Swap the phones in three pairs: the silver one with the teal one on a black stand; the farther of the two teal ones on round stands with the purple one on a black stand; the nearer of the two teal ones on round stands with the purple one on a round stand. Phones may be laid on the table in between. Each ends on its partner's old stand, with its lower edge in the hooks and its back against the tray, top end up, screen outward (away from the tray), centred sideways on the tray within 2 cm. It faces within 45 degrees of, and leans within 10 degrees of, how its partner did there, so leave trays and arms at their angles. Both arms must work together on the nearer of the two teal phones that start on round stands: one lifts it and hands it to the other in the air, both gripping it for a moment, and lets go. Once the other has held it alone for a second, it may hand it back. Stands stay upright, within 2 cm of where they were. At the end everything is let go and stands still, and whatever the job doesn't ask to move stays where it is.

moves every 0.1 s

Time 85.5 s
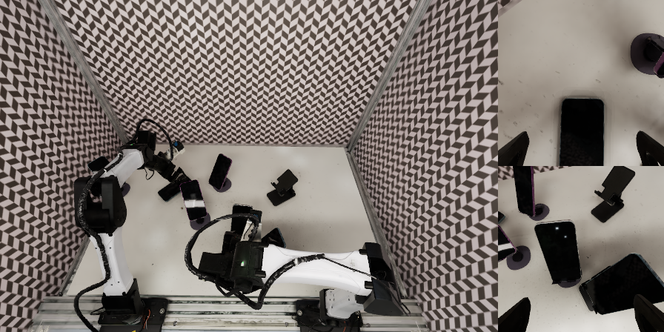C551 R503667316509567573598508481098 L425697402538585535573495432098

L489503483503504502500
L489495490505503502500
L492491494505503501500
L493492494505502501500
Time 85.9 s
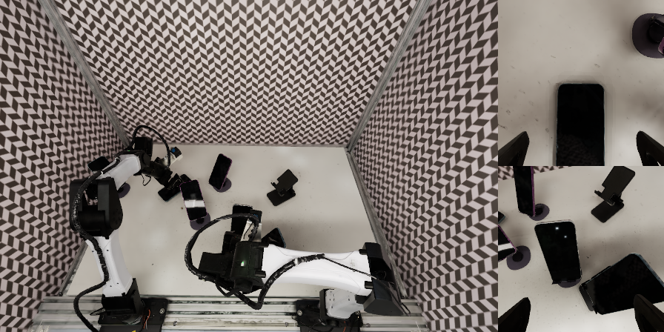C551 R503667316509567573598508481098 L422700399537586536572497431098

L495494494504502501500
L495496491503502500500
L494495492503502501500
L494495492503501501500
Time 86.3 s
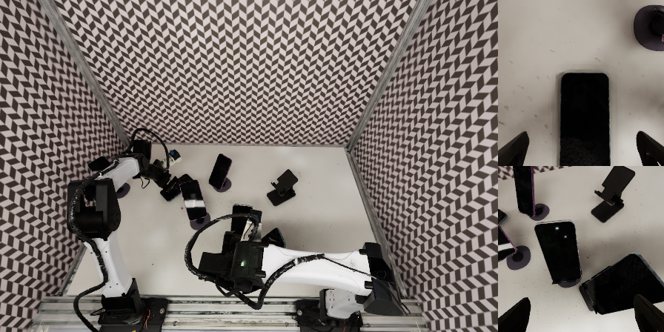C551 R503667316509567573598508481098 L421701397537585536572498430098

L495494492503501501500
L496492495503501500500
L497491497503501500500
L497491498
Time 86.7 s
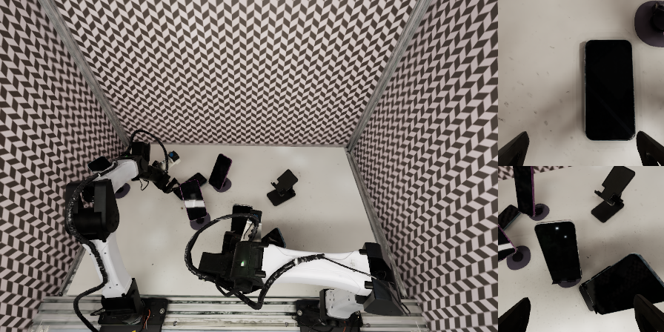C551 R503667316509567573598508481098 L420702396537585538572500431098

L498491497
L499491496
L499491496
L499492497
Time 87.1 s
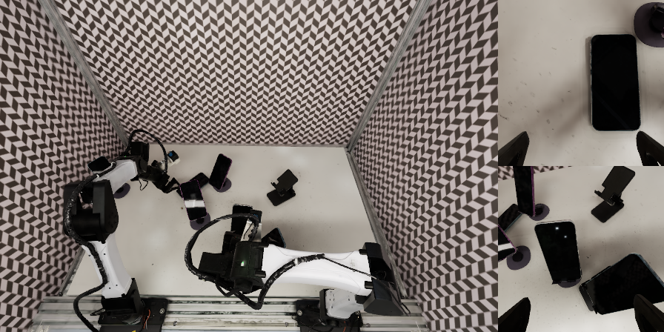C551 R503667316509567573598508481098 L420700396536585539572501430098

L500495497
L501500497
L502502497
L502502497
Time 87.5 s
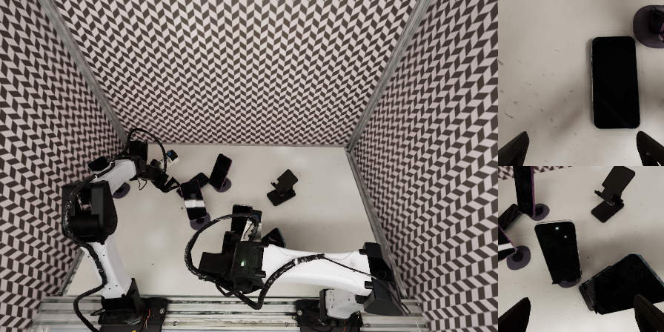C551 R503667316509567573598508481098 L419699396536584540571502430098

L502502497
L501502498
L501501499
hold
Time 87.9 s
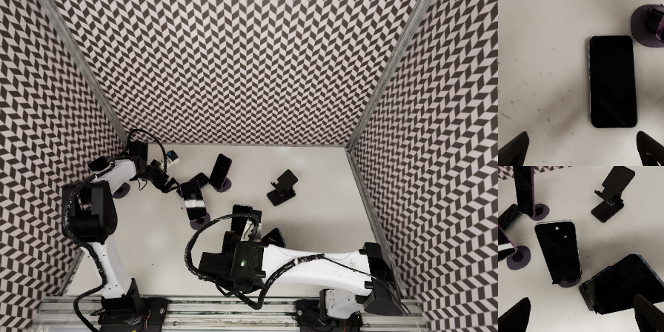C551 R503667316509567573598508481098 L420699395537584539571501430098

hold
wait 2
L500502503500500500492
L501503505499500499492
L509509515500499499500
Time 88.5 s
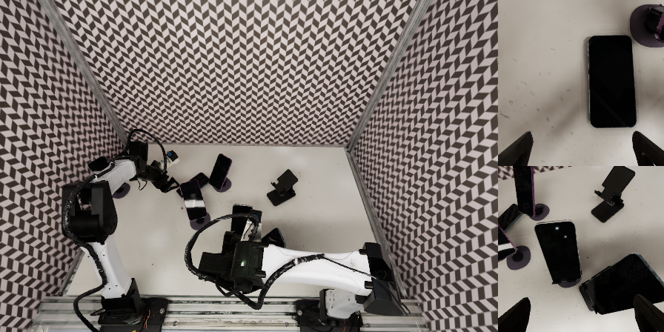C551 R503667316509567573598508481098 L420699395537584539571501430090

L516514524
L524521524
L530524520501498499500
L522518514
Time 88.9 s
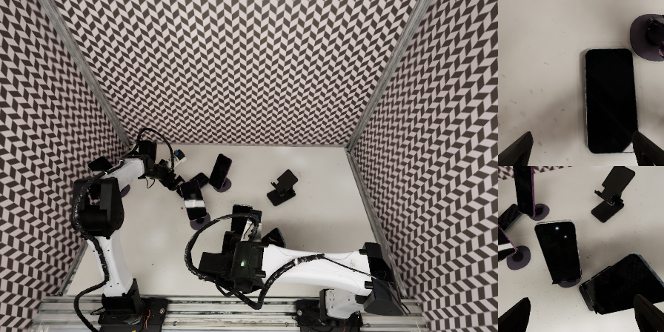C551 R503667316509567573598508481098 L427703399540584538570499429090

L517514507502497500500
L513516501501496501500
L513518496500496501500
L513513497501497502500
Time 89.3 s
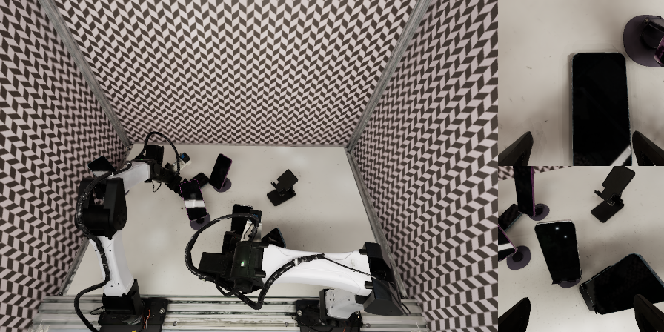C551 R503667316509567573598508481098 L432707397540584537571497430090

L512505502503498502500
L508500504505498502500
L505497504505497502500
L505497502505497502500
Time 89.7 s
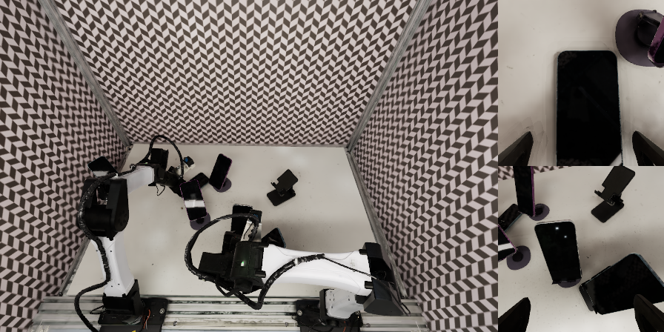C551 R503667316509567573598508481098 L435710396541584537571496430090

L506495502505498502500
L507494502505498502500
L505494504505498502500
L502494505504498502500
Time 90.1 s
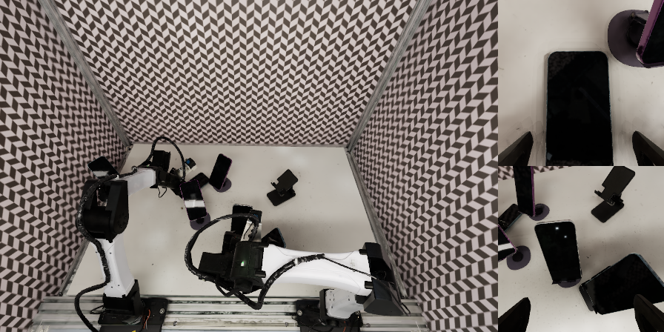C551 R503667316509567573598508481098 L437710394541583537571497429090

L500494507504498502500
L500495507504497502500
L500495507504497502500
L500495506504498502500
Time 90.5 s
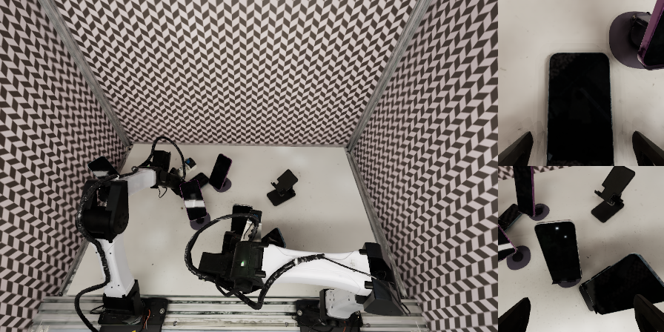C551 R503667316509567573598508481098 L437710395540583539572498430090

L500495505503498502500
L500496504
L499498502
hold
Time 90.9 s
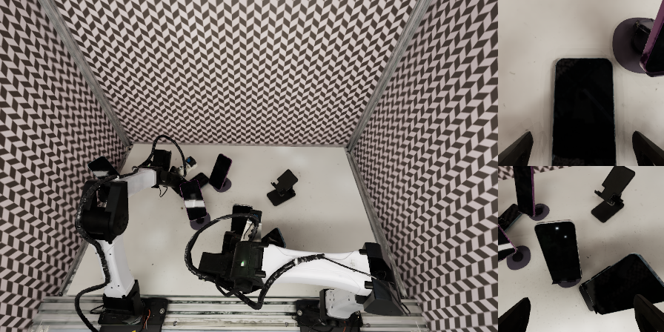C551 R503667316509567573598508481098 L437709396538583541573501431090

hold
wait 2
L506505505
L511510510
L510510510
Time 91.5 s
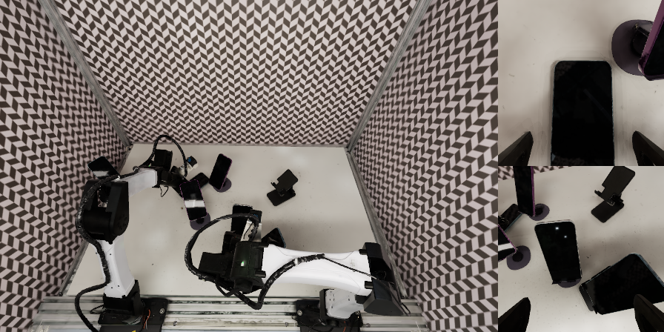C551 R503667316509567573598508481098 L438708396538582542573502431090

L511514514
L508518513
L508520513
L508519511
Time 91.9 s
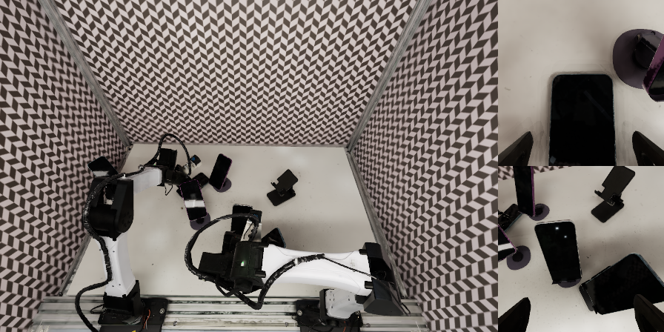C551 R503667316509567573598508481098 L441710399538582542572502431090

L507517510
L506516510
L505516510
L505516510
